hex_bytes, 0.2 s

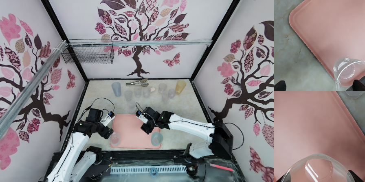R 56 766 304, -36 90 24, 54 -1 84, 72. L -205 751 278, 26 91 32, 76 2 -65, 89. Camera 887, 0 78 62, 100 1 0

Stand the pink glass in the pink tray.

8087EB84281880C7DF3EB88B6547759548FD59E005
